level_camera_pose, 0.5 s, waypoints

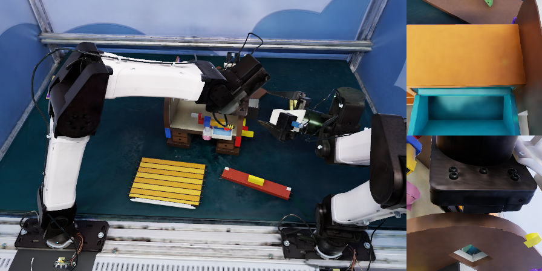R 164 516 566, -84 8 54, 24 -83 50, 72. L 70 543 624, 13 66 74, 99 0 -17, 11. Camera 686, 0 74 68, 100 0 0
R541629391416508554524417550072 L518636406513566574599500483011

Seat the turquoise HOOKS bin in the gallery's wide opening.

R541629391416508554524417551073 L518636408513566574598500483000
